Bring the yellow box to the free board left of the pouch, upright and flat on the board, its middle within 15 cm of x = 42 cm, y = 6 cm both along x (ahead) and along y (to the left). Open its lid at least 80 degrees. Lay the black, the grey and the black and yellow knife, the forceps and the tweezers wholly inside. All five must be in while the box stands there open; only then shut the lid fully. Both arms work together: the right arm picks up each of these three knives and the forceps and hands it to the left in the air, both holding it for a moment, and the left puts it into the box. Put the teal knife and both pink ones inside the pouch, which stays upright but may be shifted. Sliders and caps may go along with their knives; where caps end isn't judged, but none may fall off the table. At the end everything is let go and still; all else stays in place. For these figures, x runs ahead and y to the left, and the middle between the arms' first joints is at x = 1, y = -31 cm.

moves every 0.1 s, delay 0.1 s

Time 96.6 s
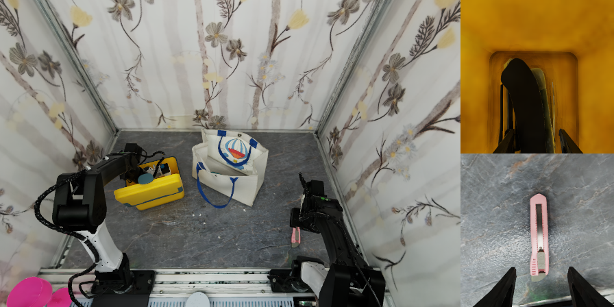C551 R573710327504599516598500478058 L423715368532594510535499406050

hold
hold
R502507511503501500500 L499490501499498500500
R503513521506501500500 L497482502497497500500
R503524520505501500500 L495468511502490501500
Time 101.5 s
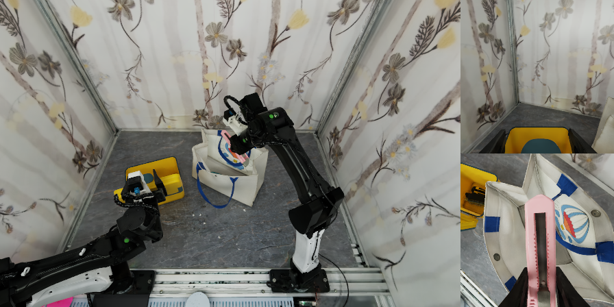C551 R508652375463586536575505566029 L433649343465495593594500535072

hold
hold
R496505509503500499490 L500504502
R491511517506499498490 L501507503501501499500
R486529527508497495490 L500512504
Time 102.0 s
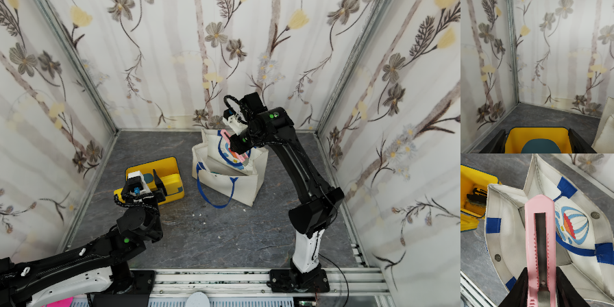C551 R506651376462584538575504566029 L433649344465495594594500535072

R484548534508495491490 L500516505
R490565536507494487490 L499521505499501502500
R496574537507494485490 L497523505498500503500
R507581526504492478490 L497518503499500503500
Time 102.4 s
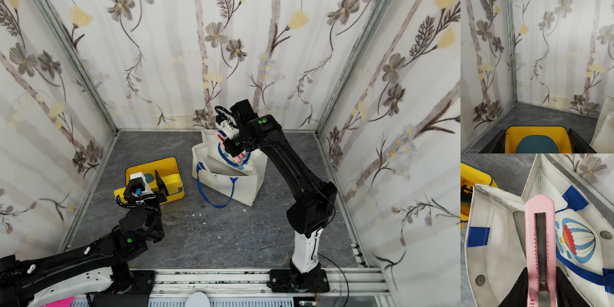C551 R502663382465585540570496571029 L434652344466495594594499534072

R515582515502489473490 L498514502
R515576501497483469490 L498510502499500502460
R515572492492479467490 L497507502499500502460
R506567489487480474490 L497507501499500503460
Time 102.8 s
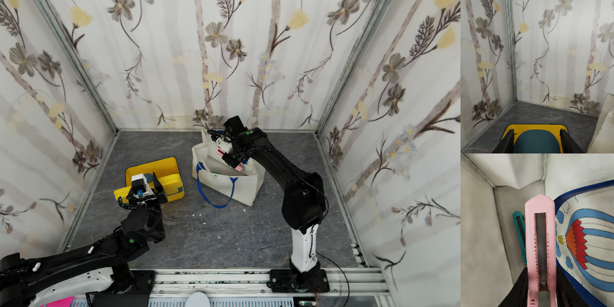C551 R504687384482592535554479581029 L434654345466495594594499534048

R501566485482482481490 L498507501499500503460
R497561488481489491490 L498507501499500503460
R494557490480495499490 L498507501498500503460
R498550491482499501490 L499507501498500503490
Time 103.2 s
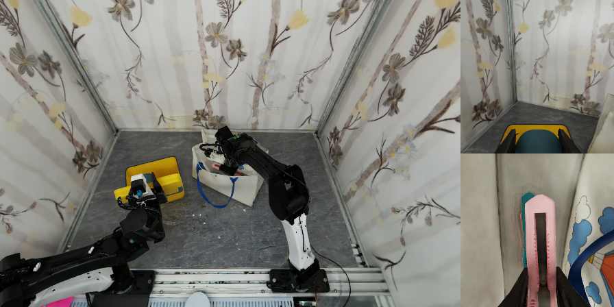C551 R502704382489597520540486591029 L433654345466494594594499534048

R503545493484502500490 L499507501498499503490
R508532493488502499490 L500507500498499503490
R510521495492503498490 L499506500498499502490
R509514495494502498490 L499505500
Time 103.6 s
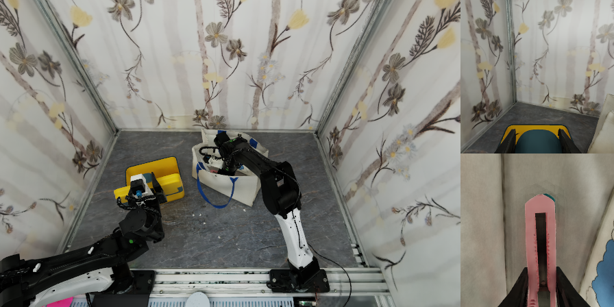C551 R500712381486598511539495592029 L433654345467494594594499533048

R508512494494502498490 L499505500
R508512494494502497517 L499505500
R509512494495502497517 L499504499
R508512495495502497515 L499504500
